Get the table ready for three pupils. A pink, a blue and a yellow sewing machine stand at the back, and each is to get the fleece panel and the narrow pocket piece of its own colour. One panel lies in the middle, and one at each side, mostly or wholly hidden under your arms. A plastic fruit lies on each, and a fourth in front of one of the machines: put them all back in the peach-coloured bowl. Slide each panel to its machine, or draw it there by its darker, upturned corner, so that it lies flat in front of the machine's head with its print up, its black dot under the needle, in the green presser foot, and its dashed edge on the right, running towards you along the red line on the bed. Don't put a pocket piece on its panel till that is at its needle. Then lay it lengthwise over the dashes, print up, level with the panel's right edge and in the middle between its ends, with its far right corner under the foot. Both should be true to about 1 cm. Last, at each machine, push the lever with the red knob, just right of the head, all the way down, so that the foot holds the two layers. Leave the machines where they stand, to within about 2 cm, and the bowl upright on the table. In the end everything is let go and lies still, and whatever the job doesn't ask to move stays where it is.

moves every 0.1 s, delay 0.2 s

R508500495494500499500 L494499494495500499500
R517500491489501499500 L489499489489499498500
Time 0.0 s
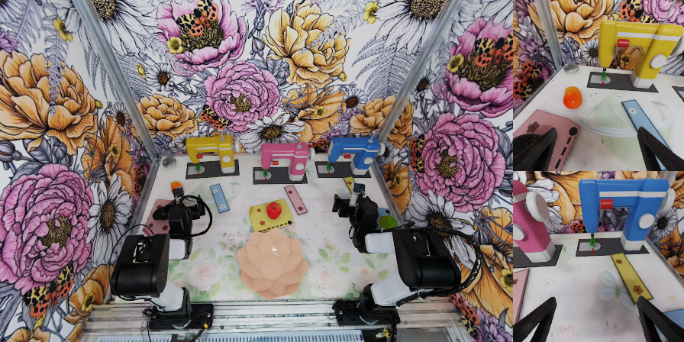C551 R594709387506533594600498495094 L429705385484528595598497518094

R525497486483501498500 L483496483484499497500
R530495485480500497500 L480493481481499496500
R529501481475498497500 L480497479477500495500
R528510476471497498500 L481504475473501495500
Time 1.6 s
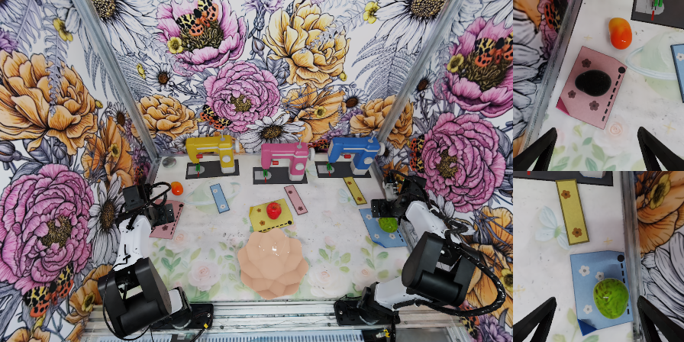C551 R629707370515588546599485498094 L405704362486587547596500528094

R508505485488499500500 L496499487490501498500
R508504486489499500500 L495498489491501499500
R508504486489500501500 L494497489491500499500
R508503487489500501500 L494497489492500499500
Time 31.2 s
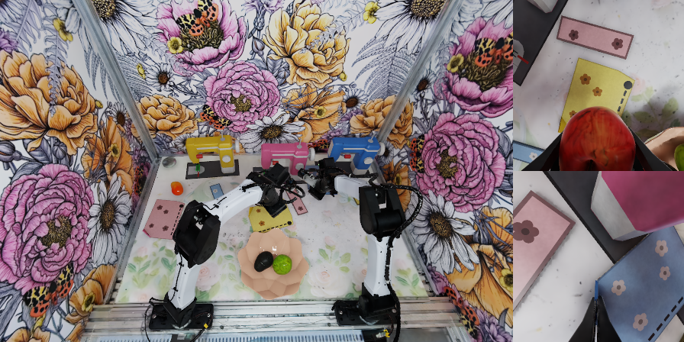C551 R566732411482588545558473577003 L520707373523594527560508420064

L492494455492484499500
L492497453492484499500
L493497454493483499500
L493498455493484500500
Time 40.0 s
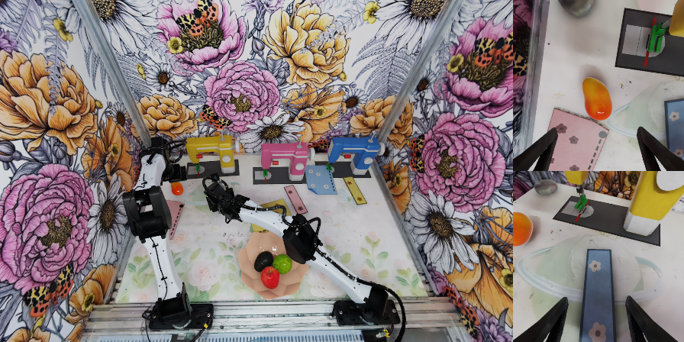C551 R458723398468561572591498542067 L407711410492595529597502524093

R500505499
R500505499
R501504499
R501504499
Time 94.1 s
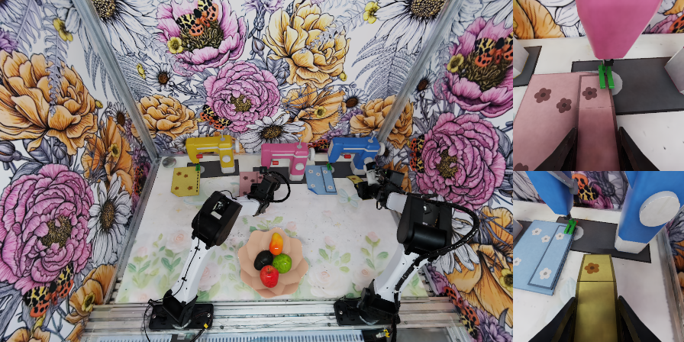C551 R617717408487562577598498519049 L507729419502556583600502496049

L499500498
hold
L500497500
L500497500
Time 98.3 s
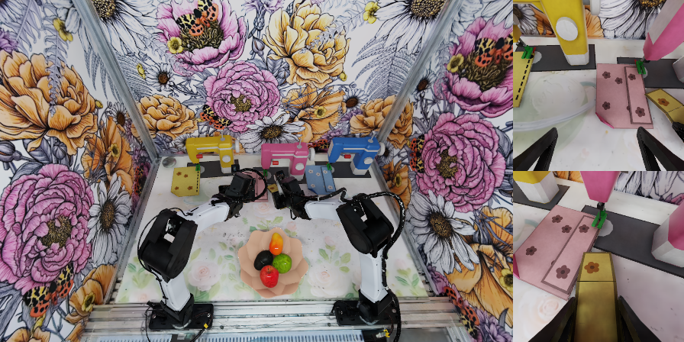C551 R524727401472566570592498539049 L480706398498565576600499504093

R495509508505501503500 L500502500
R496504506504501502500 L500503500
R496500505504501502518 L500502500
R496499504503501502518 L500502500
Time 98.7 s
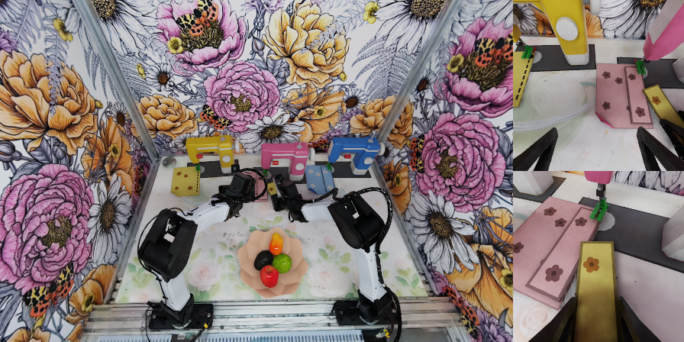C551 R523731403472564572592498538049 L480707398498565576600499504093

R497500503503501501512
R497501502
R498494501
R499486500
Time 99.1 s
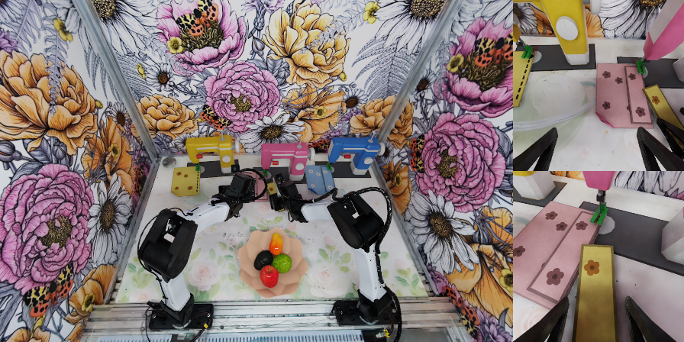C551 R523730404471562573593498538066 L480707398498565576600499504093

R500474500
R501463500
R506453498500502501519
R510446498501502502519
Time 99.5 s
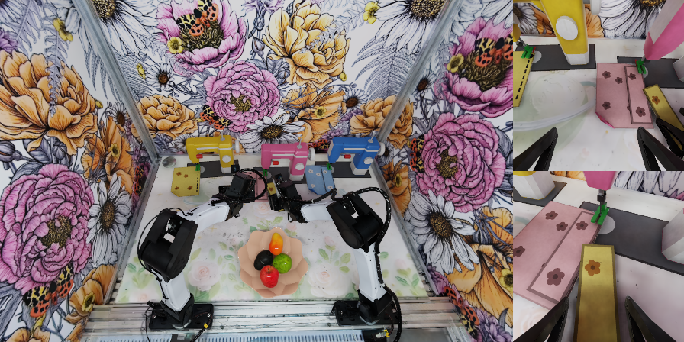C551 R523731402472564572593497538066 L480707398498565576600499504093

R509454499501502502510
R514466496499503501510
R517477494497503500510
R520481493497504500506
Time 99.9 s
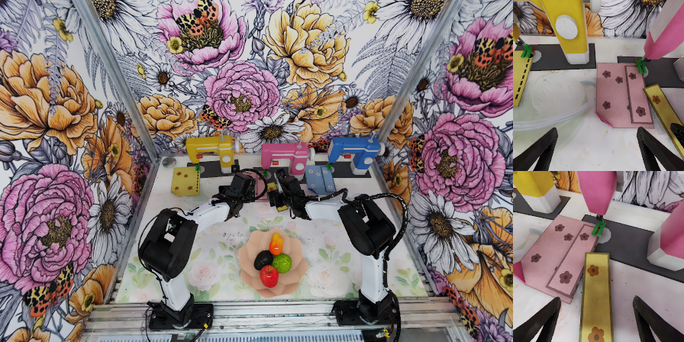C551 R524719401472562573593498537088 L480707398498565576600499504093

R519481494498504501500
R517484493498503501500
R516486493498503500500
R515487493498502500500
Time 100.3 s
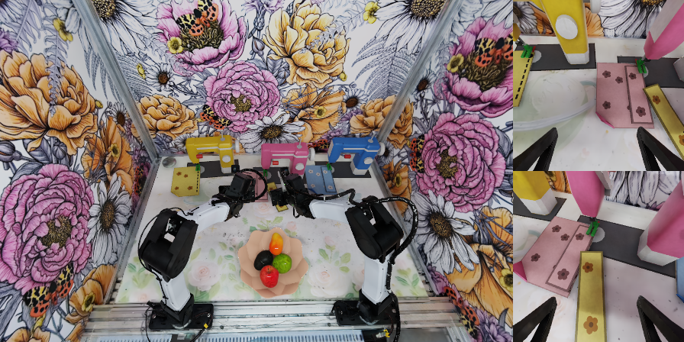C551 R528717400474564573594499534094 L480707398498565576600499504093

R515486494
R515486494499502500500
R513486495
R510487496
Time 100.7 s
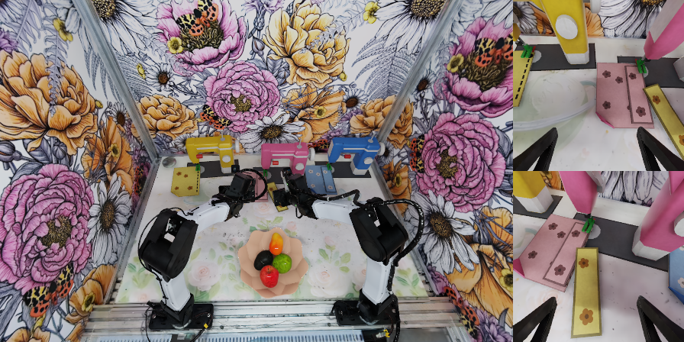C551 R531716399476565572594499533094 L480707398498565576600499504093

R508488497
R507489497
R507489497
R505489499
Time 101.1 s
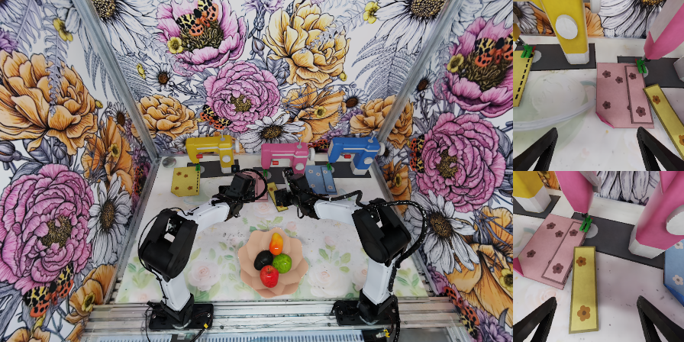C551 R532716398476566572595499532094 L480707398498565576600499504093

R502493499
hold
R499502499
hold
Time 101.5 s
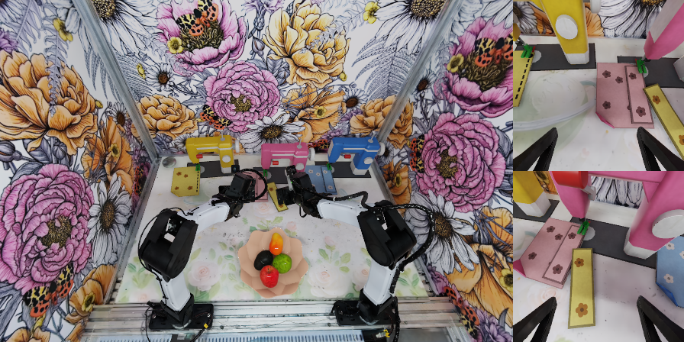C551 R534713398477565572595499531094 L480707398498565576600499504093

hold
hold
R508498496499502501500 L509503501500498500495
R518497491497504501500 L518505502500496500495
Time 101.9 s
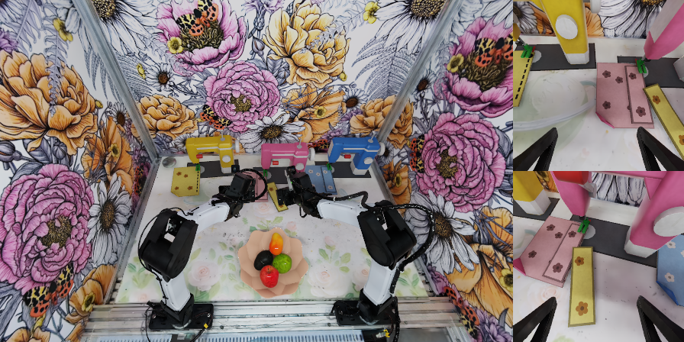C551 R534713397476565572595499532094 L480707398498565576600499504093

R529495485496506500500 L528507504500494501490
R535492482495507500500 L535502507501492500490
R537493480495507500500 L535499508502489500490
R537496479494507500500 L531500507502488500490
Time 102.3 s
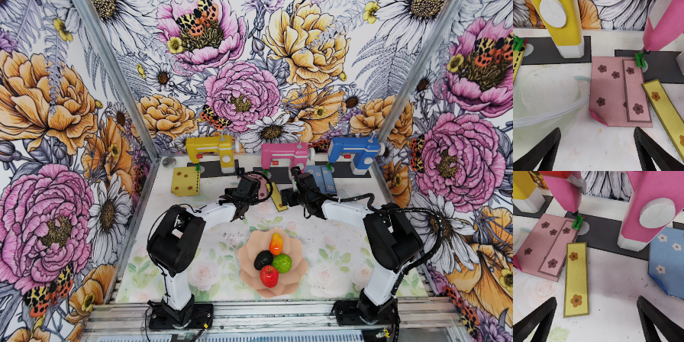C551 R541711394479567571596501527094 L488712398496567574600500506081

R537499478494507500500 L529503505501487501490
R537500477493507499500 L527505503501486501490
R536500477493507499500 L528505503501486502492
R536499477493507499500 L527505502501486502500
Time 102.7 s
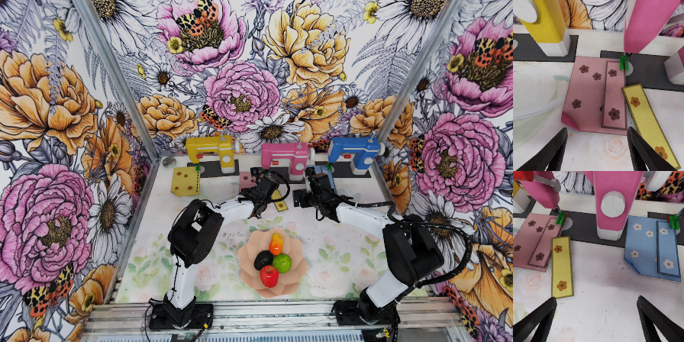C551 R553708389485570570598502519094 L501715401490566575599499514067

R537500477493507499500 L526505501501487503500
R536502477493506499500 L524505500501487503500
R525504482494504499500 L512502499501489503500
R520505483494503499500 L509502498501490504500
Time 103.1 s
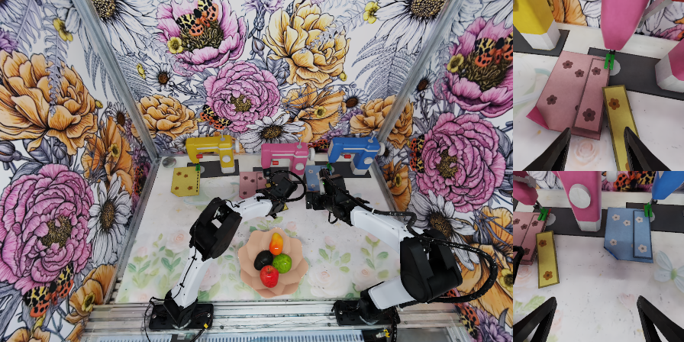C551 R565705383491572568599503511094 L513718403484565575597498523063

R517505485494502499500 L506501498500491504500
R518505485494502499500 L509500500501492504500
R516504487495502498500 L507501497500493504500
R512505488496501498500 L504501495500494505500
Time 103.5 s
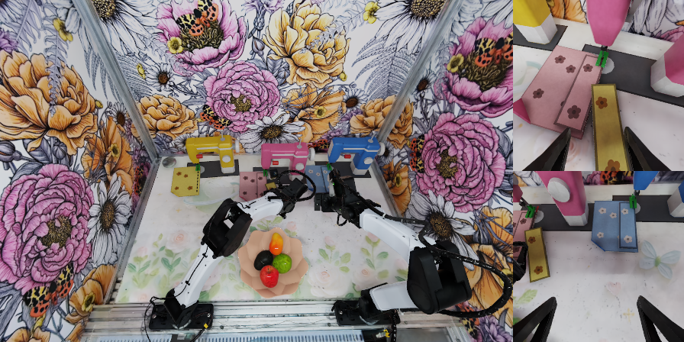C551 R572704380494575566600503505094 L519720404479564574595497530063

R510506489496500498500 L502499496500495505500
R510506490496500498500 L501498497500495505500
R510505492497500498500 L501498497500496505500
R508505492497500498500 L501498497500496505500
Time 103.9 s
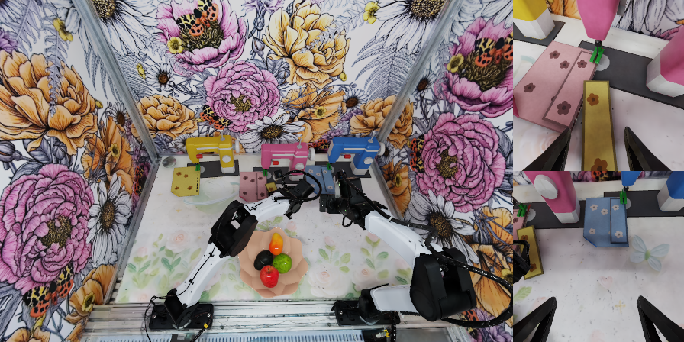C551 R576703377496576565600503503094 L522721404476564573594497533063

R508505492497500498500 L501499496500496505500
R507505494497500498500 L500498496500496505500
R504505495497500499500 L497497496500497505500
R502506496497499499500 L494497495500498505500
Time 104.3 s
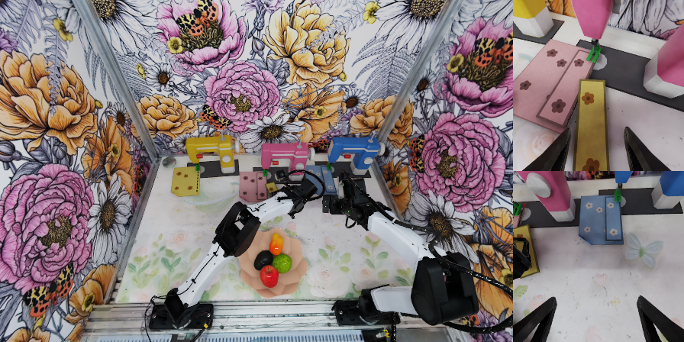C551 R578703376497576565600502501094 L524722404475564573594497535063

R501505497 L494496496500498505500
R501505497 L494496497500498505500
R501504498 L494496496500498505500
R500504498 L496496497500499504500
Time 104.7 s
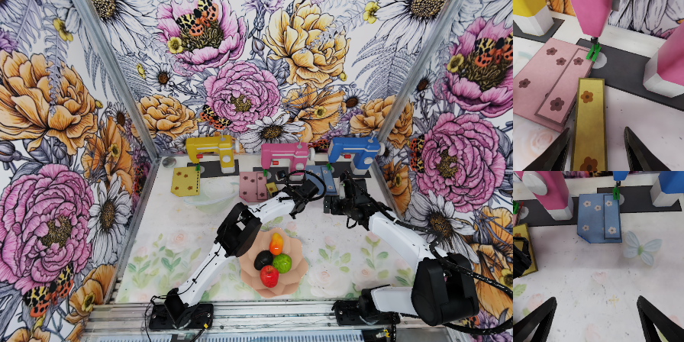C551 R579703376497577564600503501094 L524722404473564572593498536063

R500504499 L497498498
R500503499 L499499499
R500503499
R500503499
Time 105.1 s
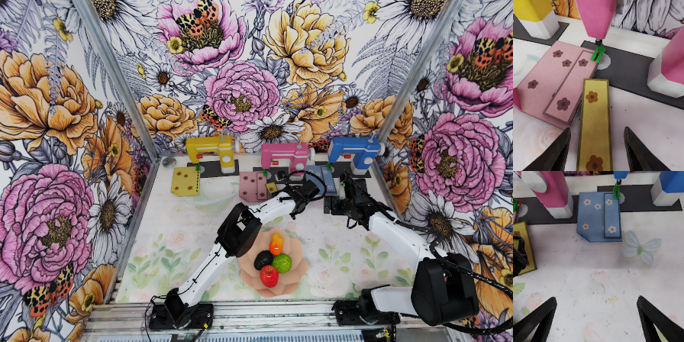C551 R579703375497577563600502502094 L523721403471563572593501537063

R500502500
hold
hold
hold
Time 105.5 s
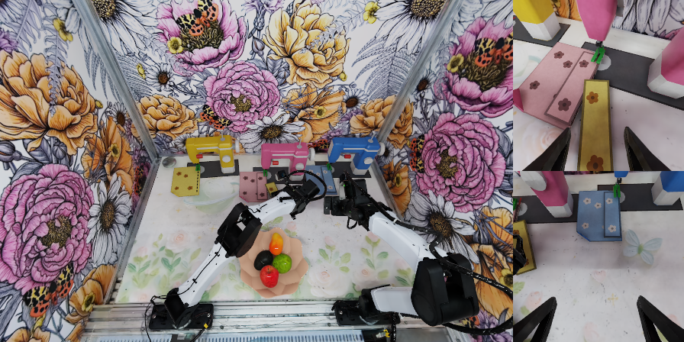C551 R579704375497578563600502502094 L523721403470563572593501537063

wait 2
L500508502
L500517503
L500527504
L498534505
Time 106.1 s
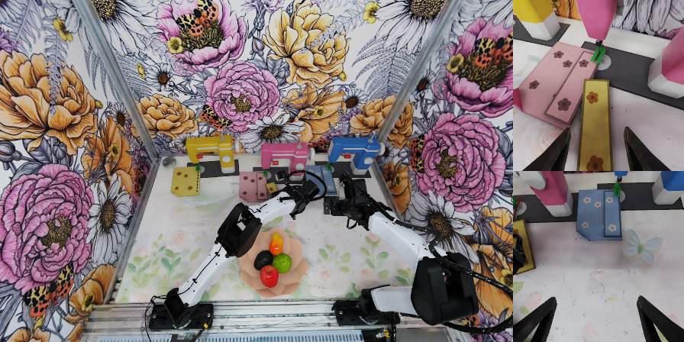C551 R579704375497578563600502502094 L523721403471562572593501537063

L496535504
L495531504
L496520502
L497511502
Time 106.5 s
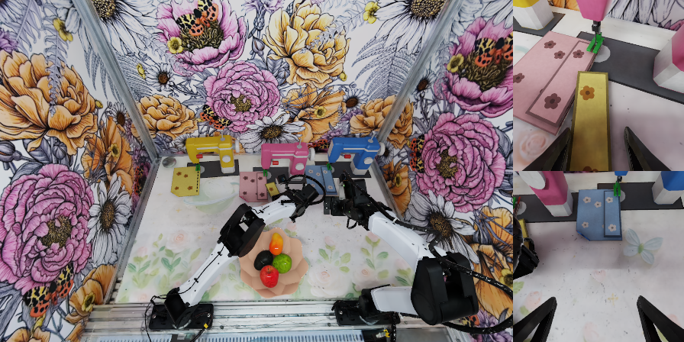C551 R579704375497578563600502502094 L524730404471562572593501537063

L496509501
L495510500
L495511499
L494511499
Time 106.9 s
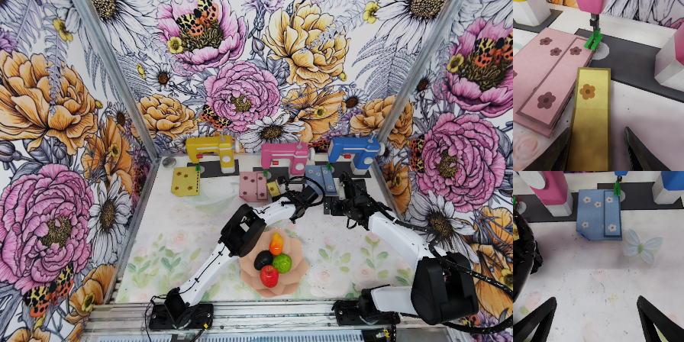C551 R579704375497578563600502502094 L525730404471561574593499537063

L494510499498500501495
L495510498497500501495
L496510498496500500490
L497510497496500499490
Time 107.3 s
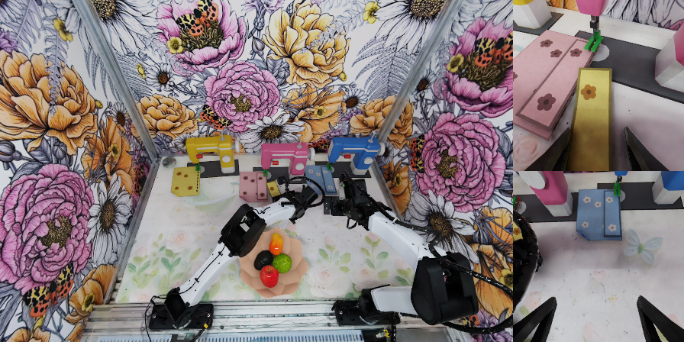C551 R579704375497578563600502502094 L524731405470559575593500537058

L498509497496500499490
L500509497496501499490
L501509497496501498490
L501510496496501498490
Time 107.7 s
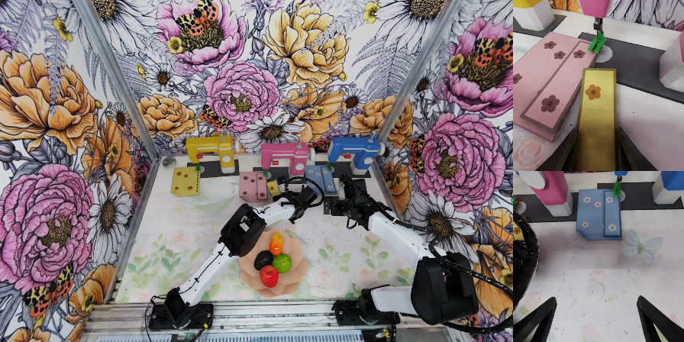C551 R579704375497578563600502502094 L523731405469559575593501538045

L499500496495501499493
L498491495496500500495
L496478493496500500500
L494467491496500501500
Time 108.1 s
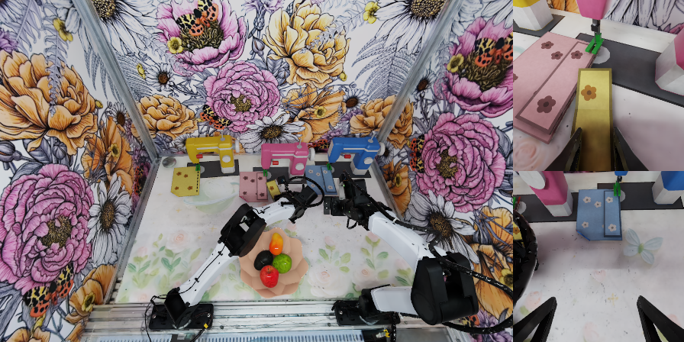C551 R579704375497578563600502502094 L524730406471559575593499537036

L493459489
L493450491
L496445495505499499500
L498440499508499497500
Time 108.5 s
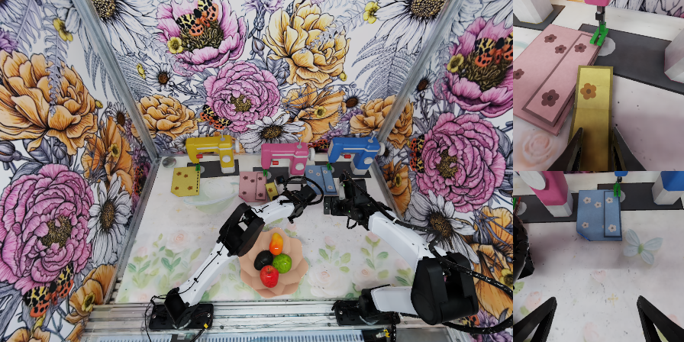C551 R579704375497578563600502502094 L521731402470567568593506536034

L502443503510498496500
L504448505511498496500
L505453507511498496500
L506454508511499496500
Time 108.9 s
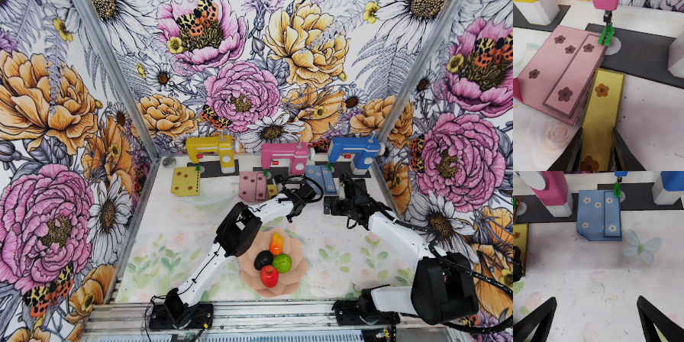C551 R579704375497578563600502502094 L520727399469568566593507536034

L506454508511499496500
L506454508512499496500
L506456508511499496500
L504464508510498498500
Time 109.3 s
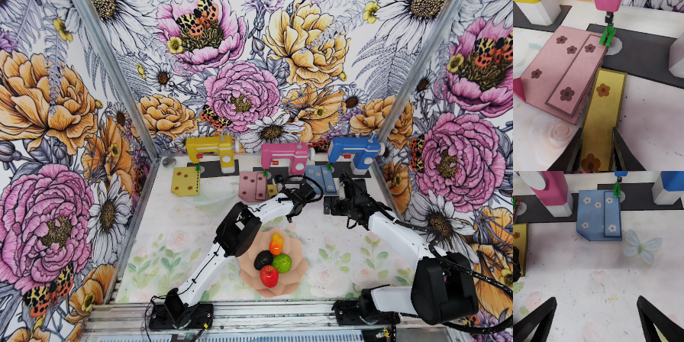C551 R579704375497578563600502502094 L520725400470568567593506536034

L502478507507499499500
L501493504504499501500
L500502500
L500504499
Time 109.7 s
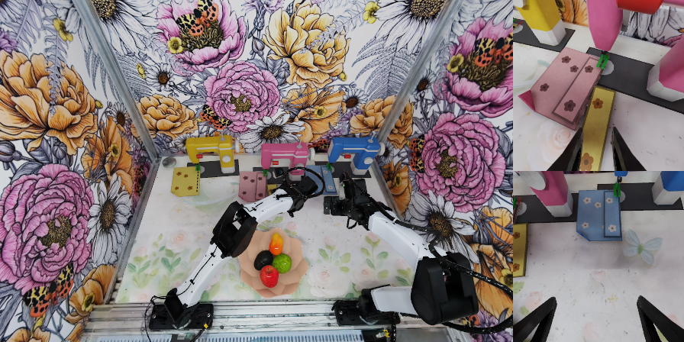C551 R579704375497578563600502502094 L520715402471563572593500538034

L501505499
L502505499
L502505499
L501505499
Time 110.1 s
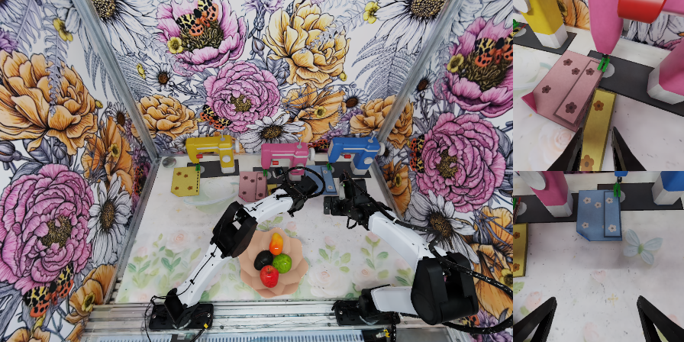C551 R579704375497578563600502502094 L520714402470562573592500538034

L501505499
L500505500
L500505500
L500505500
L500509495497505500533
L500514489495510499533
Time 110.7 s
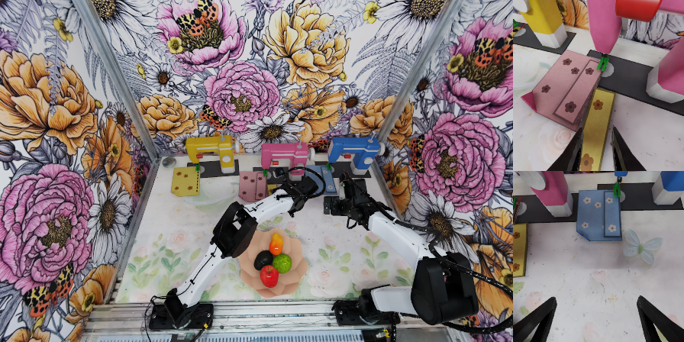C551 R579704375497578563600502502094 L520714402470562573593500538034

L500519482493515499519
L504511479492519496500
L511503484495521492500
L514502487497521491500
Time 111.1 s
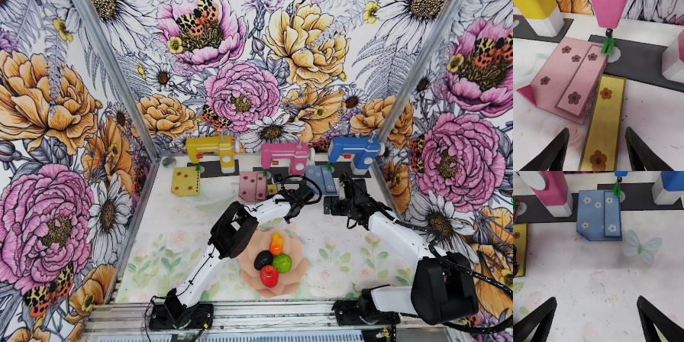C551 R579704375497578563600502502094 L517725396473567569595509529067

L514509494499516492500
L513517499500511493500
L511517503501507494500
L508519503500505495500
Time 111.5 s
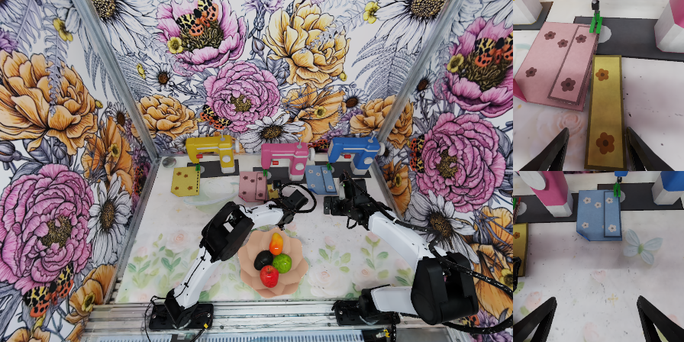C551 R579704375497578563600502502094 L519729393486570570599505514067

L504518502499503497500
L501518500498502498500
L499517498497502499500
L498515497497502499500
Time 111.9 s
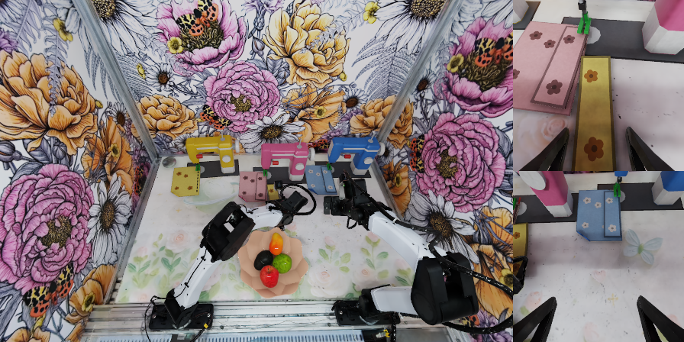C551 R579704375497578563600502502094 L522730395491568572599501512067

L498515496497502500500
L498515496497502500500
L498512497497502500500
L499508499
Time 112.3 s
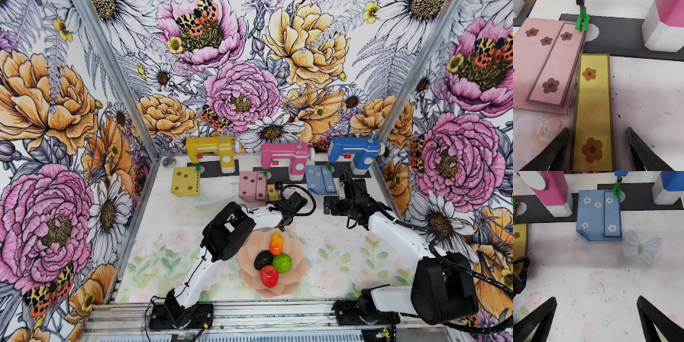C551 R579704375497578563600502502094 L522731394492569572599501511067

L499505500499500500495
L498505499499500500495
L498505499499500500490
L498505498499500500490
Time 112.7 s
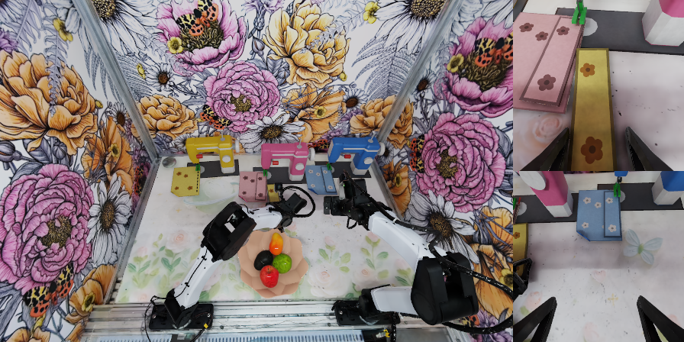C551 R579704375497578563600502502094 L522732394493569572600500510063

L498505498498500500490
L499505497498500500490
L500505497498500500490
L501505497498500500490
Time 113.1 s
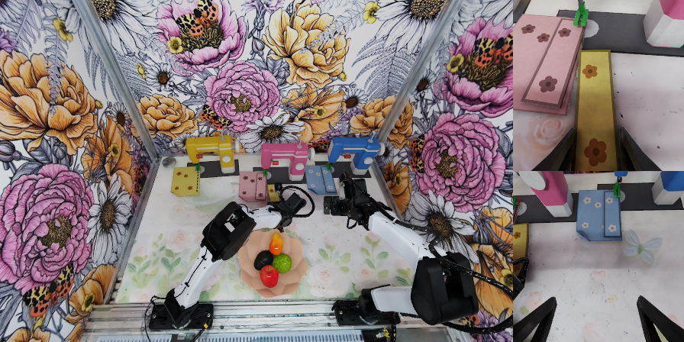C551 R579704375497578563600502502094 L521732394492569572599501510049

L502501497498500500495
L504497497498500500495
L509497497498500500495
L513497497498500500505
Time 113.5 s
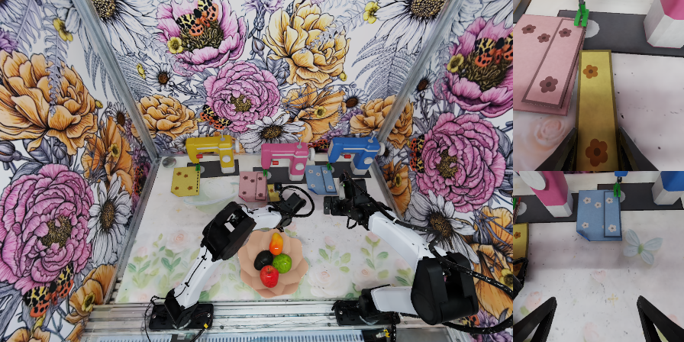C551 R579704375497578563600502502094 L521732394492569572599501510049

L515497499
L518497498
L520497497500500500500
L522497496
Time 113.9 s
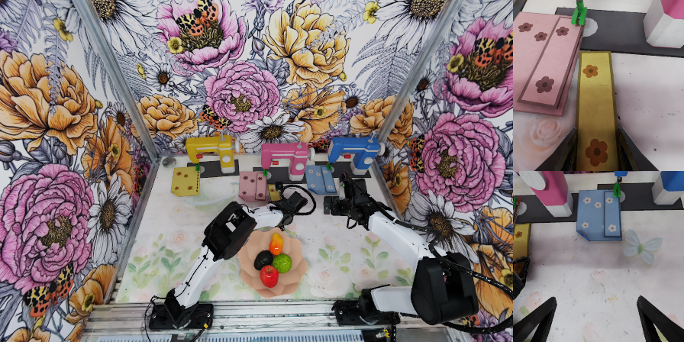C551 R579704375497578563600502502094 L523732395492570571599500511049

L517497495
L513497495
L508497496500500501519
L507498496500500501519
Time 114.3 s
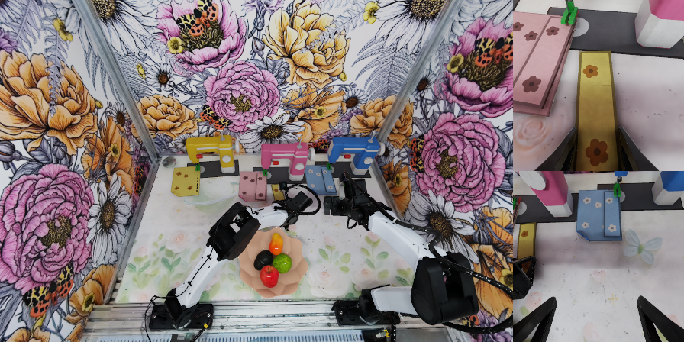C551 R579704375497578563600502502094 L527732395492570571599500511049

L505498496500500501513
L501499497
L501492498
L501485498
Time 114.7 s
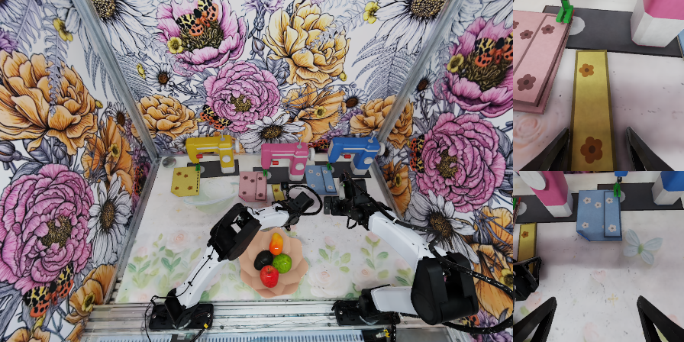C551 R579704375497578563600502502094 L529732395493570571599500511067

L501475505504499501500
L500466512507499501500
L501460520512499500500
L501455527515499499500
